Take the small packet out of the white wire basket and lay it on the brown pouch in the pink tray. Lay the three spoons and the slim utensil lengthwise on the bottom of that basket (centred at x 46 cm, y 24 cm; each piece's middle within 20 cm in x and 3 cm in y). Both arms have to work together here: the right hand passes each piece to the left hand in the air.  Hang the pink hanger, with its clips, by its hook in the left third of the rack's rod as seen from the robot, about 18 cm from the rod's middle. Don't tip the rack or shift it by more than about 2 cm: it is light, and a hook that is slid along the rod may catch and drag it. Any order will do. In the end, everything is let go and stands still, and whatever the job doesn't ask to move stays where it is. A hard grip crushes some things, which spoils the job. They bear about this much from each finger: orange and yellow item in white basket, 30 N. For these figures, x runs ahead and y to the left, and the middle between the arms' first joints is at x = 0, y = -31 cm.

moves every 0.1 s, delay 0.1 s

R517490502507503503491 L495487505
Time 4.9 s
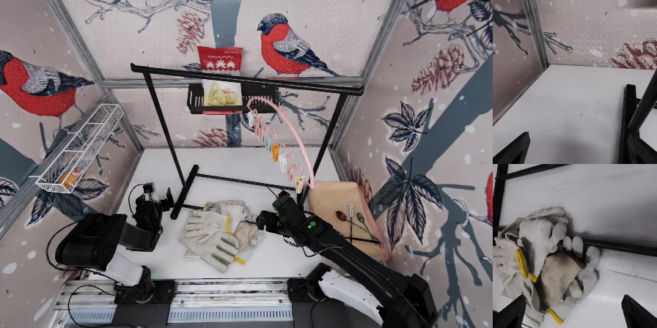C549 R524686333461579548589545498093 L406690373478521595598506521092

R533479504514506505491 L490473510499501501500
R551468507523509505495 L485453513499502502500
R558462507527510503500 L481442513497503502500
R558462507526510498490 L482446504491505502492
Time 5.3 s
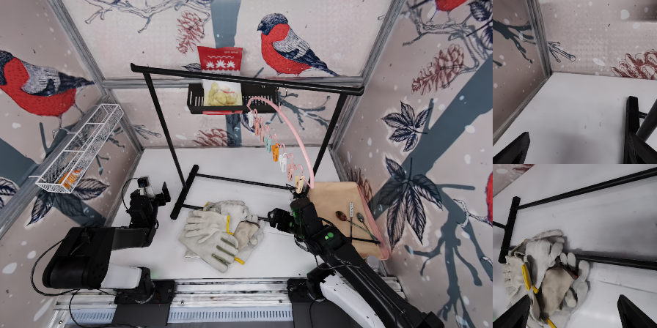C549 R536678335463565566585552496084 L402678376477517596597506522092

R555461507524509494490 L484455496485505502492
R545454508521506491494 L486458487481506501495
R539443510519504490500 L487457481480506500500
R529427512519500490490 L487454474480505499500
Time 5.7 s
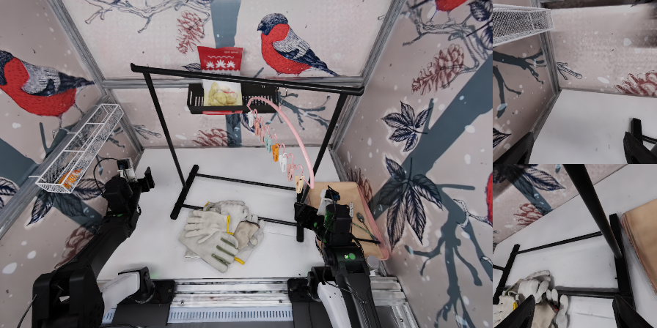C549 R556668338480549585586551491075 L395657377477518596597508522084

R523418514519498490490 L489452468481505499500
R517418514517496491495 L488452463481505498494
R512417513516495491500 L487452460482505497494
R505414511517493491490 L481456458482504495500
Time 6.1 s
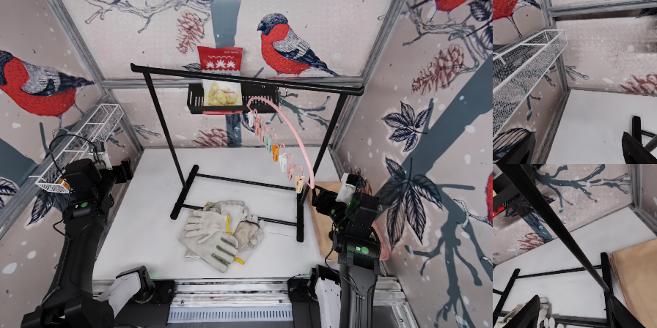C549 R568643342491535593589544492066 L386632368477530593597511520080

R499413509516492491490 L478464459482504493500
R490415504516491491494 L471480461481503489500
R484417501515490491500 L469490463481504486500
R473424494514489491490 L473499467484505485500
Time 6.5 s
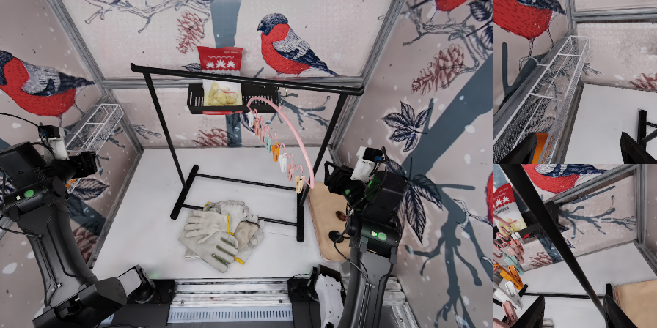C549 R570615346489519597593537503057 L371614356473541587596510525079

R464429489514487490490 L480503472488505485500
R457442482512486489494 L498507482493507488500
R457453478511487487500 L510505490497507492500
R460473476509489485492 L516502496499507496500
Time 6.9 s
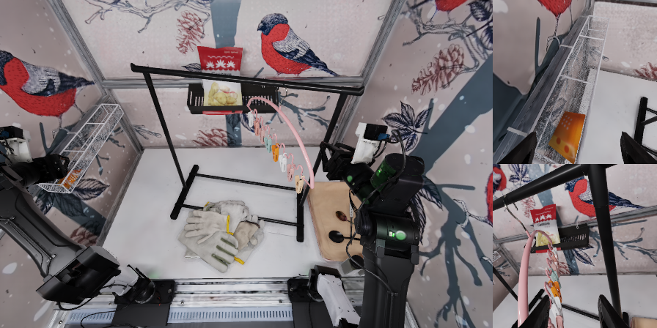C549 R558594344474507596593528523047 L360614349476554581596502527079

R465489477507491482493 L512497498501505499500
R477503483505495482500 L508495498501504500500
R487507485505499483500 L507494499502503500500
R501503491505504488500 L505494499
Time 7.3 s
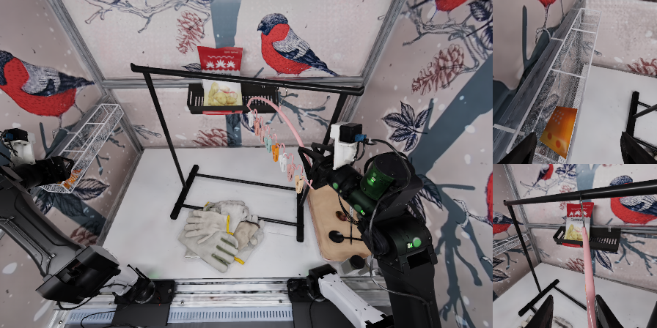C549 R540589335453505588588511546040 L363616348483556581597498522079

R507500496504505492500 L503495499
R510500501502506495500 L501496499
R508500502501505497500 L501496499
R505499501502503498500 L500498499
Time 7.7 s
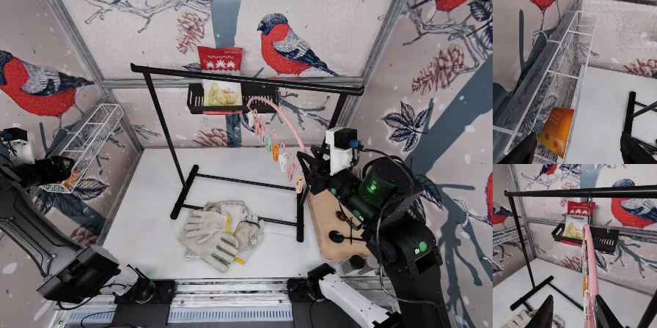C549 R540589333455506589589503545040 L364614348484555582598498521079

R504498500502502498500
R503498500
R502498499
R501498499
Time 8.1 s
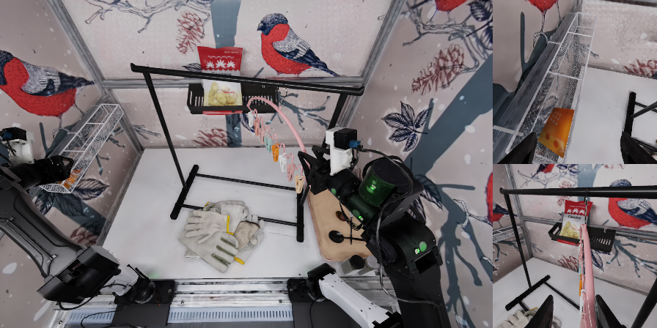C549 R540589334456506590590501544040 L364614348484555582598498521079

R501498499
R500498499
hold
hold
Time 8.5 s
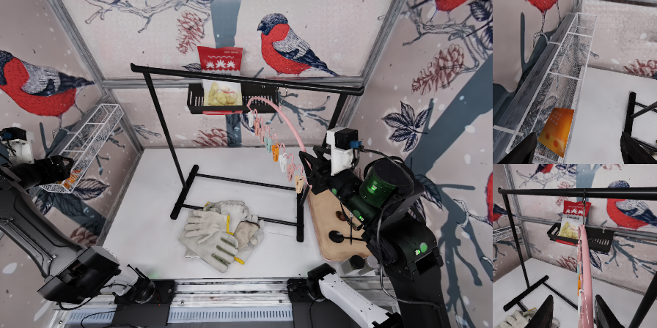C549 R541589334457506590590501543040 L364614348484555582598498521079

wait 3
R504501504500501501500
R508503508
R507506511500502501500
R500509511
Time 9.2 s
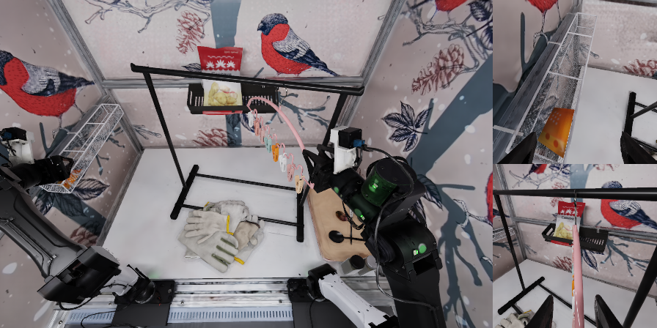C549 R545589335462506592593501538040 L364614348484555582598498521079

R490512514500496500487 L494506506496498499500
R487513519501496500487 L489510511493496498500
R487513520501497500493 L482518519487493497500
R488511520 L477525524483491495500
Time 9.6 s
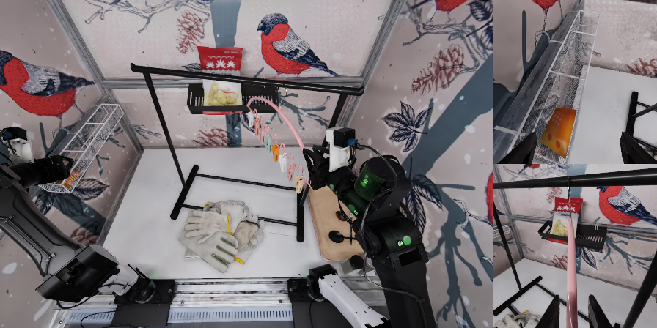C549 R544594340461507592592501539028 L362615349483557580598499522079

R491506515 L479533522479489493500
R494503511 L482537517476488492500
R496501507 L489538509475490492500
R498501505 L494538504475491493500
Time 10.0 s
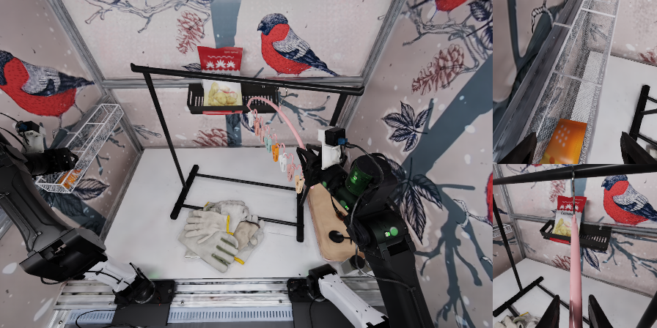C549 R541596343459506591591501541028 L357623358482571567596498528079

R498503505 L498537498477493493500
R498504505 L500534497479495494500
R498504505499500500471 L500529496484496495500
R498504505499500500471 L501526496488497496500
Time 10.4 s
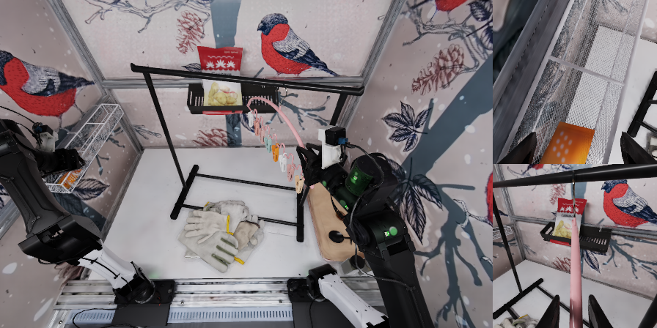C549 R541596343459505591591501541020 L355633359483584551595499532079

R499503504499500500489 L502521497492497498500
R499503502499500500489 L502520498494498498500
R500502501499500500489 L502510499497498500500
R500502500 L502506496497498499500
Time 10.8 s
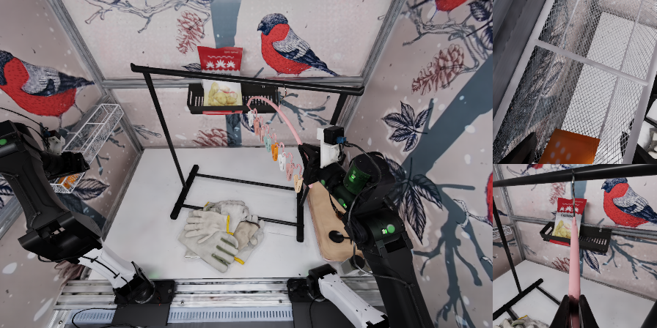C549 R541596344459505591591501541012 L356638360485587546595499532078

R500502500 L502505495496497499500
R500502500 L502506495496497499500
R500502500 L502506495496497499500
R500502500 L502506495496498498500
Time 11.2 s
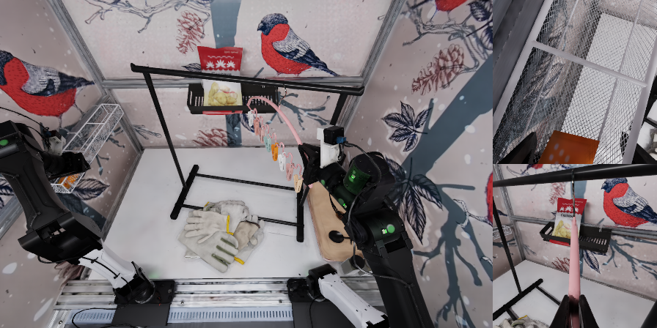C549 R541596344459505591591501541012 L356638360484587547595500532078

R500502500 L503505495496498498500
R500502500 L503505495496498498500
R500502500 L503505496496498498500
R500502500 L502504496497499498500
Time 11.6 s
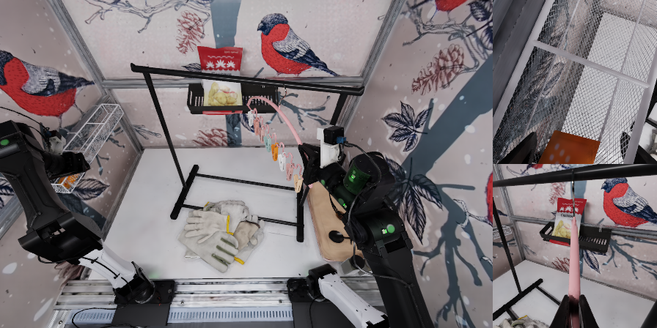C549 R541596344460505591591501541012 L356639360483587546594501533078

R500502500 L502504497498499498500
R500502500 L502503498
R500502500 L502503498
R500502500 L502503498
R500502500 L501503498
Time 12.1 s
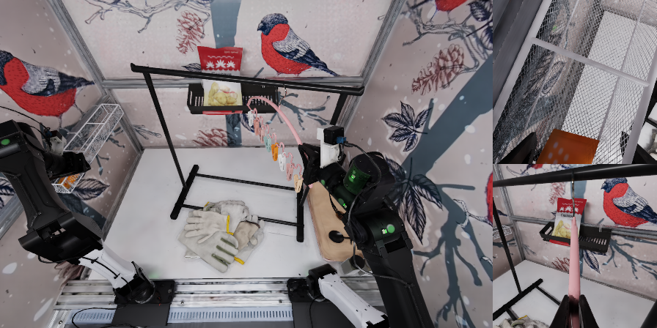C549 R541596344460505591591501540012 L356639360483588545594501533078

L501503498
L501503498
R500502500 L501503499
L501504499
L501504498
L501504499
L501504499
L501504499
L501504499
L501503499
R499496500 L502503498499502498500
R498490500 L504502498499504498500
R492487501 L505501497500507499500
R486484502500501500490 L506501497500509499500
R479485503 L507500497501510499500
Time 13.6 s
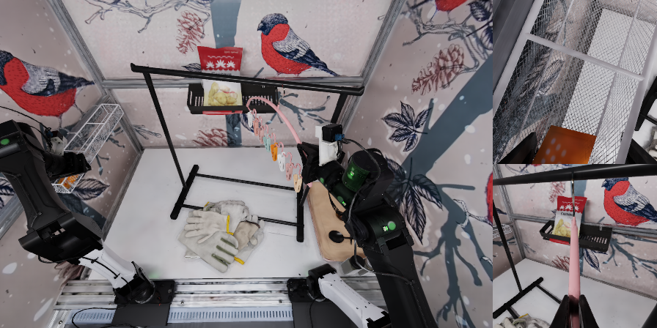C549 R539595345459507591591501541012 L357639359484588545595501531078

R477485505502504501490 L508499497502511499500
R474486507503506501490 L508498497503511499500
R472486510504507502490 L509498497503512499500
R468486512504508502490 L510498497503512500500
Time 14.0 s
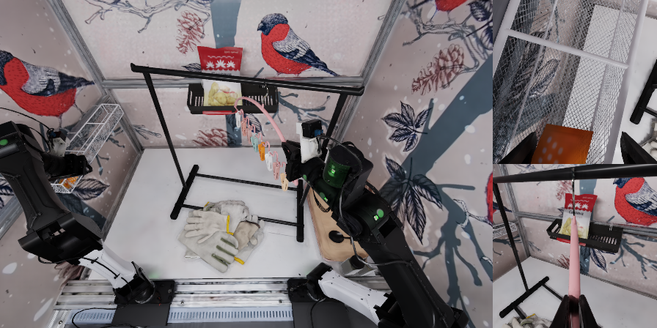C549 R528595346458510590591500542012 L358639358488588545597501524078

R466485513504508503490 L510498497503512500500
R462484513504508503490 L510498498503511500500
R461484512504508503490 L510498498504511499500
R460483512504508504490 L510498499504509499500
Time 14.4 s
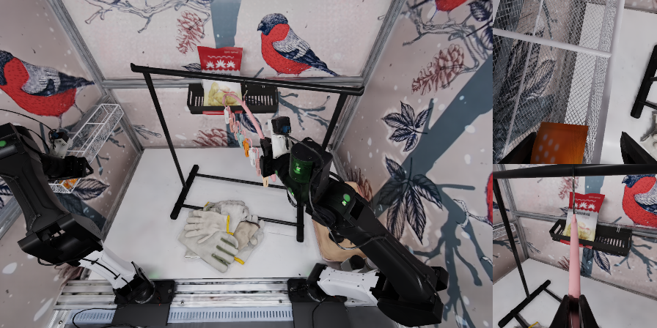C549 R514595350462511592592499538012 L360639357491588546599502516078

R458483512504507504490 L509497499504508498500
R457483511504507505490 L509496500504507498500
R455482511504506505490 L509495500504507498500
R455481511504506506490 L509493500505507498500
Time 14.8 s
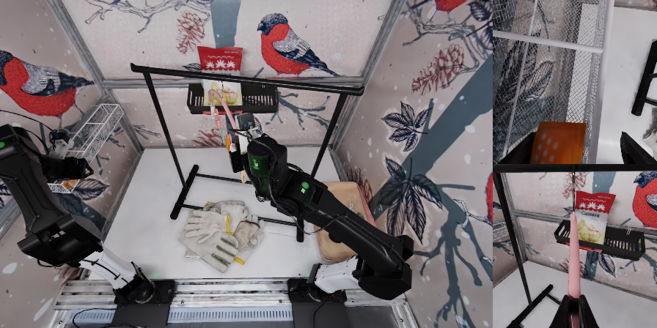C549 R497596355466512593594496534012 L360639357492588547599502512078

R456480511504506506490 L509490500505507498500
R459480510504506507490 L509489500506507498500
R461480509504505507490 L509488500506507498500
R464480509504505507490 L510488502507508498500
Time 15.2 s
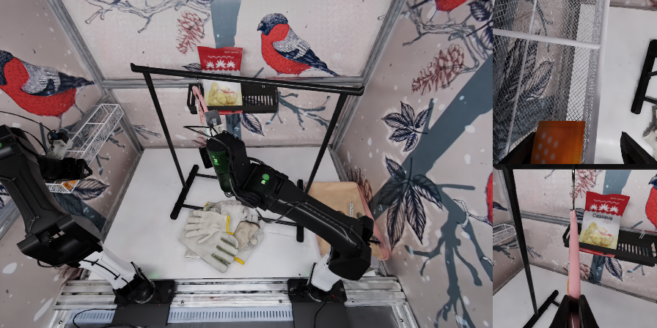C549 R481596359469512594595495531012 L360638356493588548599502511078

R464480509504505507490 L510488502507508499500
R469482507504505507490 L511487503508509499500
R473488508503504506490 L512486504508510499500
R483495505503504505490 L514485504509510499500
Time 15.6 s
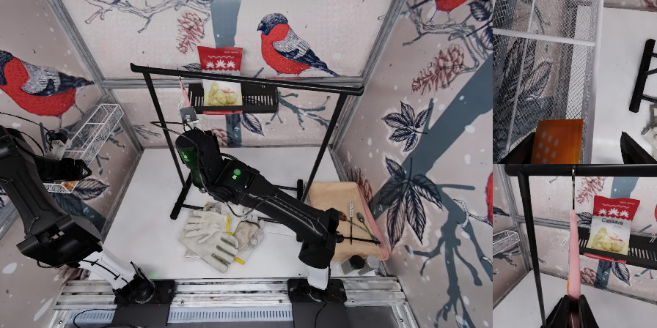C549 R467595362472510596596496528012 L360637355495587549600501509078

R492496503503503505490 L515484504509509500500
R499495501502503504490 L516483506510509500500
R499495501502502504490 L517482506511508500500
R500495501502502504490 L519481506511508500500
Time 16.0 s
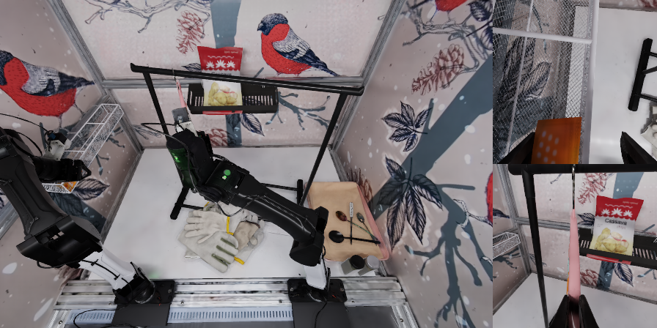C549 R463596363474508596596497527012 L361637355496587550600500507078

R500495501502502503490 L520481506511508500500
R500495501502502503523 L519483507510508499500
R501495500501502503523 L518485508510508499500
R500495500501501503518 L517488508509508499500
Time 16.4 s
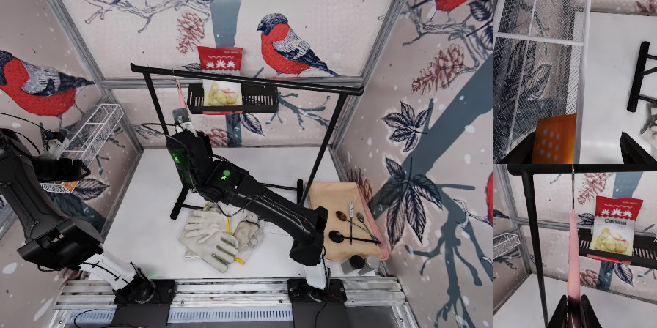C549 R463596363474508596596497526015 L362634354495585552600501507078

R499494499501501503500 L516489508508508499500
R500493492501500503500 L516489508508507499500
R502491485501500503500 L515489508508507498500
R507489470501499503500 L515490508508507498500
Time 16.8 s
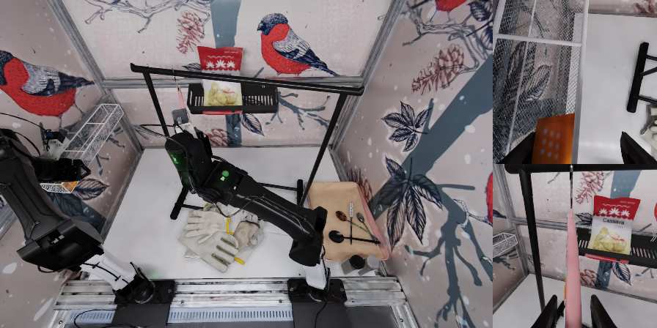C549 R463597363476508597597497525033 L362634354495585553600501507078

R514488458501499503500 L514491508507507498500
R522484452502500505500 L511494507505506499500
R528477453502501508500 L507497506503505499500
R527475471502503509500 L503500504501503499500
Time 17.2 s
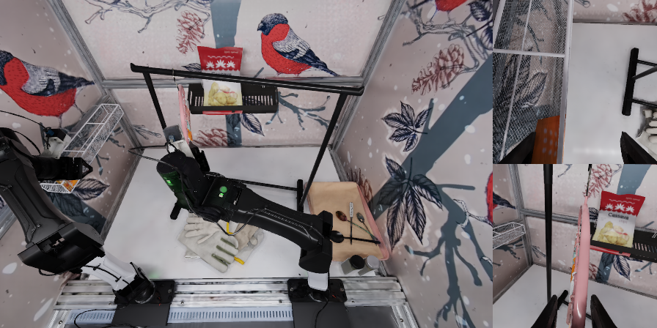C549 R462600350473510596596492528033 L366631355499581558600500502078

R521479488502503508500 L499502502
R514486498501503506500 L498503502
R510491501500502504500 L497503501
R509490500500501504500 L497503501
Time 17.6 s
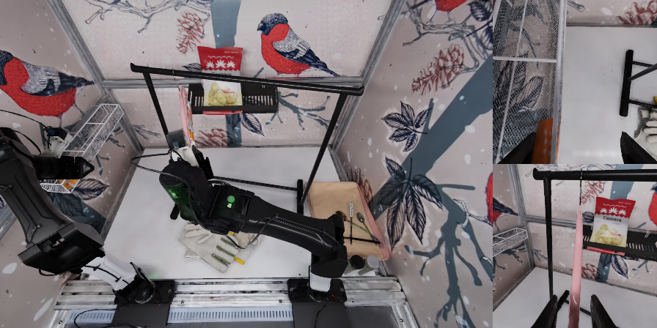C549 R465596344474507596596495526033 L367630356501580560600499500078

R508490500500501504500 L497503501
R508490500500500504500 L497503501
R507491500500500503500 L497503500
R507491500 L497503500
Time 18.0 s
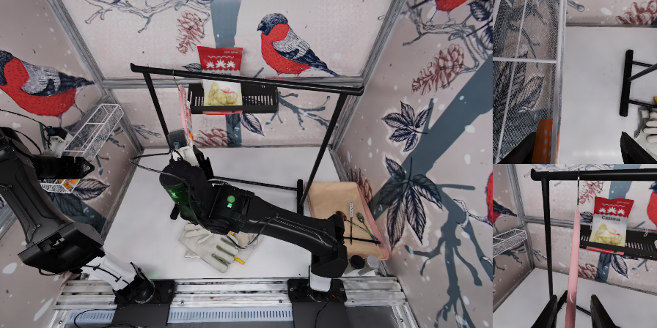C549 R465596344475507596597497526033 L367630356501580560600499500078

R505493500 L497503499
R503496500 L497502499
L498502499
L498502499
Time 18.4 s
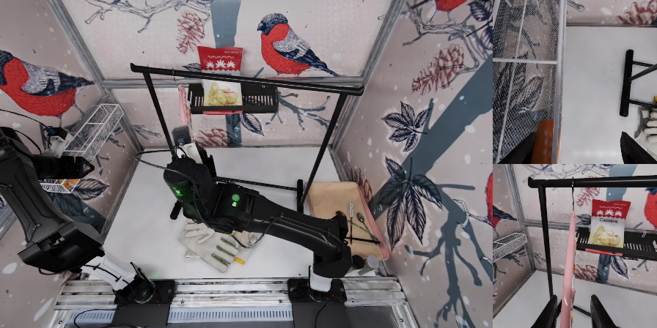C549 R467593344475506597597499525033 L367631356501580559600499499078

R498502500 L499502498
R498501500 L499501498
L499502498
L499501498
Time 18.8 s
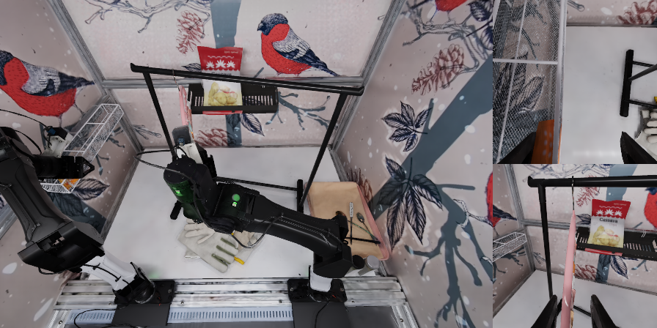C549 R467593344475506597597499525033 L366631357501580559600499499078

R498501500 L499501498
R498502500 L499501498
R498502500 L499501498
R498502500 L499501498
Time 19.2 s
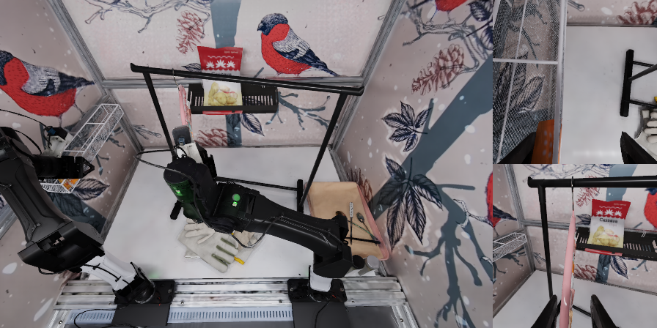C549 R467593344475506597597499525033 L366631356501581559600499499078

R499501500 L499501498
hold
R499502500
hold
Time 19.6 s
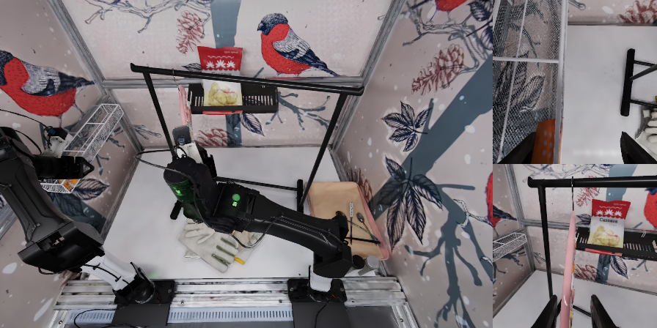C549 R467593344475506597597499525033 L366631356500581559600500500078

R511512496494496499505 L498502499499500500492
R523522491488492498505 L497503499499500500492
R538539486479489497510 L496504499499500499495
R549549482472489498508 L496505499498500498500
R547564480465491497511 L494506499498500498491
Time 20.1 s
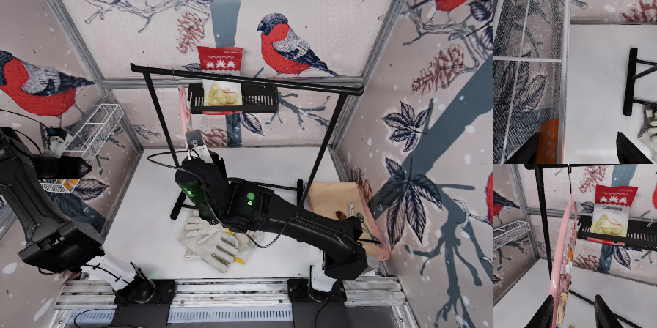C549 R475599341468517593595501532042 L365631356499581558600501500071

R541579479460493495507 L493506498497500498491
R530591477455497492511 L495506497497501498495
R524598475453500490508 L496506497497501498500
R520594472452505490511 L496506496497501498490
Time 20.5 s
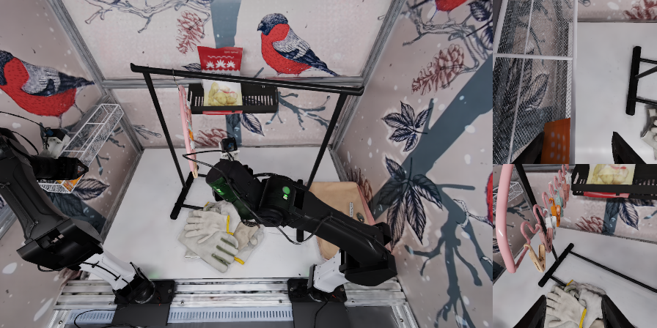C549 R488616337464548580593513534055 L362633356499582557600501500062

R518592471452508488507 L497504495498501498490
R516586469453511487511 L498503495498501498482
R516581467454513486508 L500503494498501498487
R516572466457515486514 L502503494498501497493
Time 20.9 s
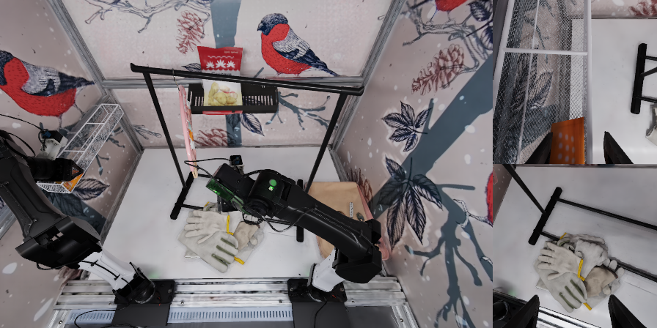C549 R493639331474581553596518519069 L359634356497583556600503501044

R517565466458516486511 L504503493498501496500
R516552470464515487506 L505503494498501496500
R515542472469514488500 L506502494498501496500
R512527478479509491500 L508501495499501496494
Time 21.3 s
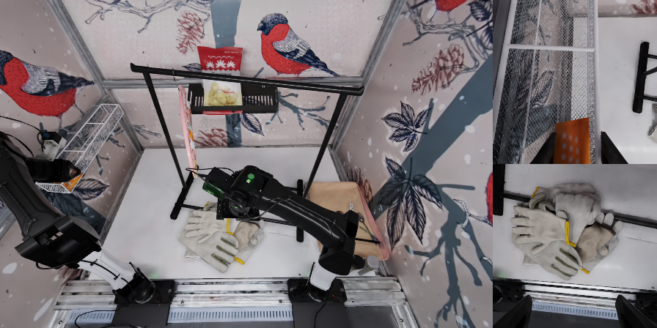C549 R495656324489597522599512498081 L358634355497583555600503501041

R511517483486505493500 L510501496499501496494
R510511488492502494500 L514500496499501496484
R510510492494501494500 L515500496499501497486
R509510494495501494500 L515500496499500496489
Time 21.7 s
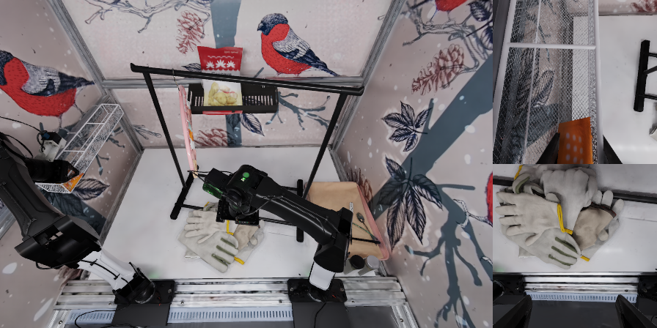C549 R495659321490599512599511492081 L358635355497583555600504499032

R509510494496501494500 L515501496499498495492
R508508495497501495500 L515501496499498494493
R505506497498500496500 L511500496499498496500
R502503499 L504493499
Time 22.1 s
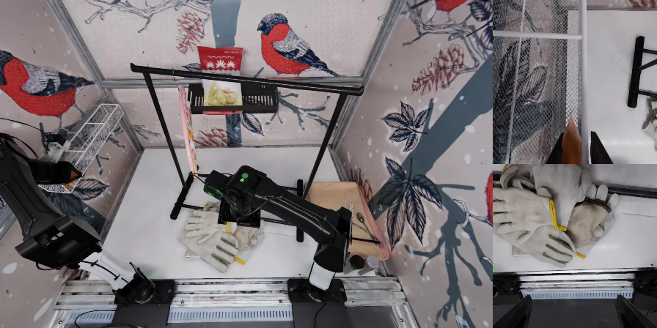C549 R497661320494599508599507491081 L361637354501585553600500499023

L504493499
L504493499
L504493499
L504493499
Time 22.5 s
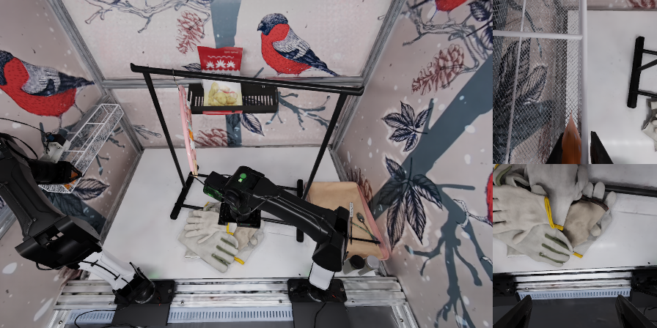C549 R498662320496600507599505491081 L361637354501585553600499500023

L504494499
L504494499
L504495500
L503495501
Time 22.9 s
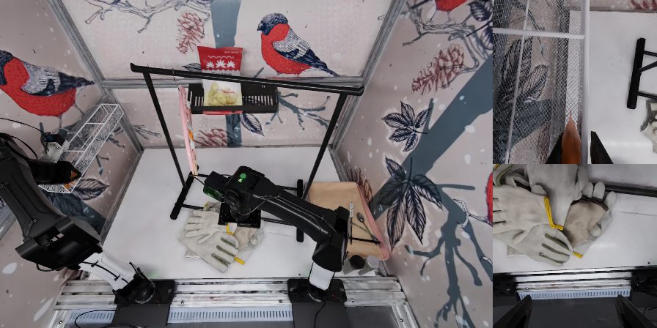C549 R498662320496600507599505491081 L361636353499585553600499502023

L504496502502502500500
L503496502502502500500
L504496502502502500500
L503496502502502500500
L503496502
L503496502
L503496502
L503496501
L503496501
L503497501
L503497502
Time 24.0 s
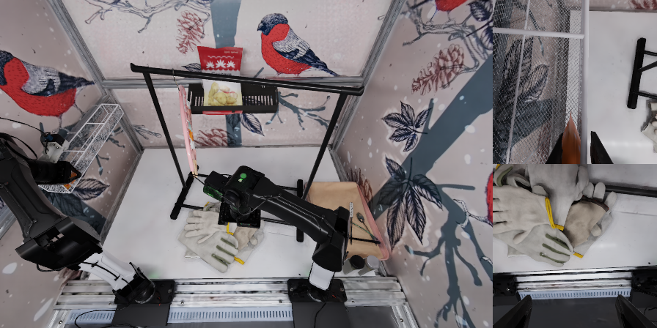C549 R498662320496600507599505491081 L361636353499585553600500502023

L503497501
L503497501
L503496503
L504496504503501499500
L504495506504501499500
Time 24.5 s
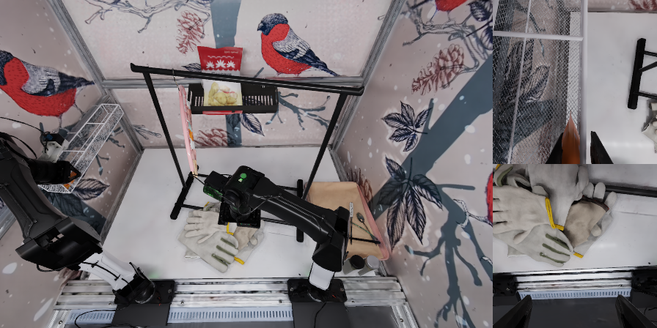C549 R498662320496600507599505491081 L361635353499585553600501501023

L505495508504501498500
L505493509505501498500
L505491510506501498500
L505488511507501498500
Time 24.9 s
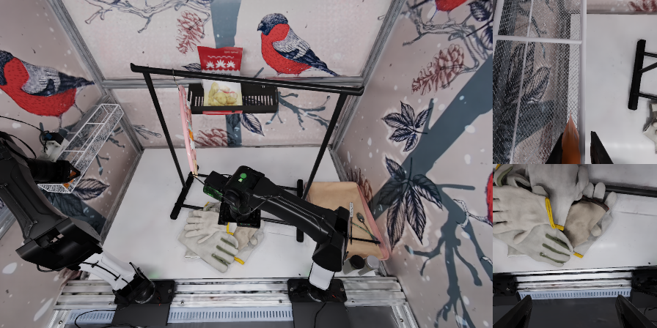C549 R498662320496600507599505491081 L361634353498584554600502501023

L505486511508501498500
L504485511508501497500
L504486510508501497500
L504488510507501496500
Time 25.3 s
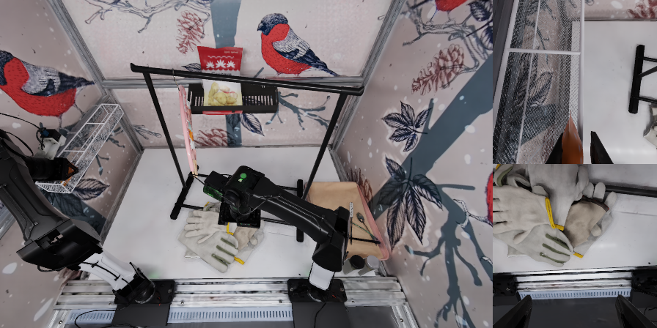C549 R498662320496600507599505491081 L361630354496581558600504501023

L503494509505501495500
L500500507503500495500
L496505505500499496500
L487508504499496499500
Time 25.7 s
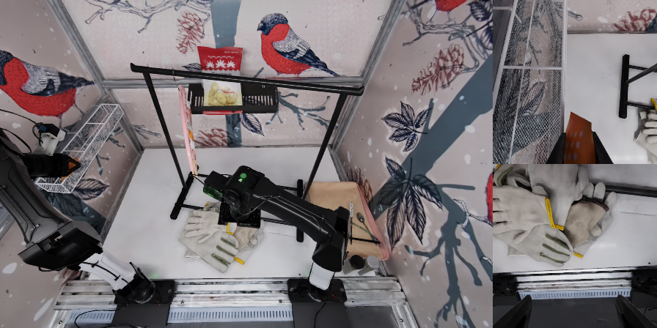C549 R498662320496600507599505491081 L367626355504578563600498497023

L480507505499495503500
L477506506499495505500
L475506506499495506500
L476506506499495506500
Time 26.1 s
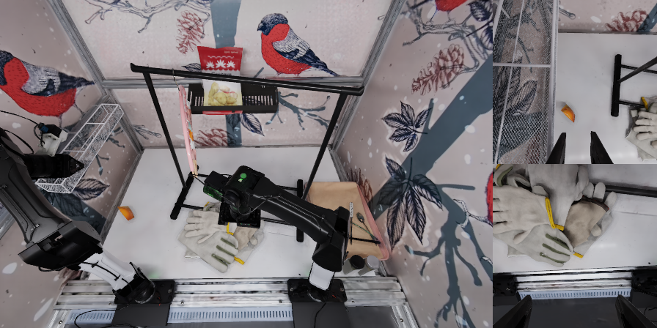C549 R498662320496600507599505491081 L369626355507578563600494496023

L477506507500495505500
L481505507500497504500
L485504505500498503500
L490502503
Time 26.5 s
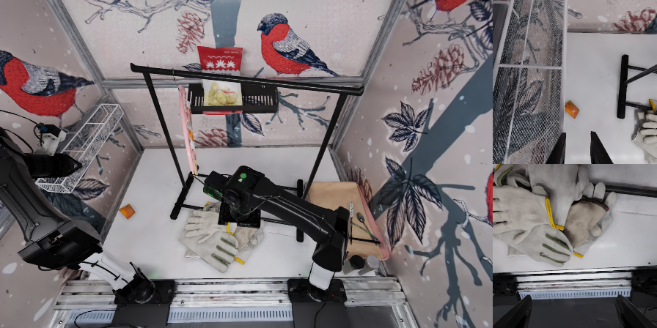C549 R498662320496600507599505491081 L365627357503578562600497499023

L495499500
hold
hold
hold
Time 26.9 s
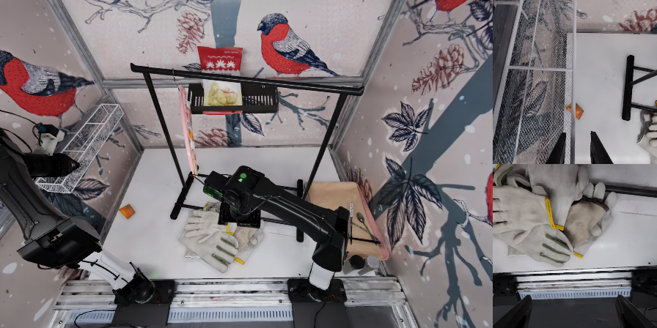C549 R498662320496600507599505491081 L363628357501578562600499500023

hold
L502499499
L502499499
hold
L502499499
L502499499
L502499499
L502499500
L502499500
L502499500
L503490497504500500500
L505481494507500500500
L514473491510499500500
L524467489511499500500
L542480489507496499500
L554497490502494496500
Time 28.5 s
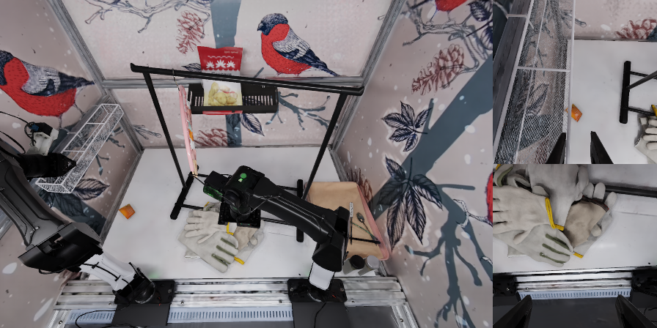C549 R498662320496600508599505491081 L365622354500574568600499502023

L552528495495490493500
L538545500490485494500
L517564505485480496500
L503572509484477499500
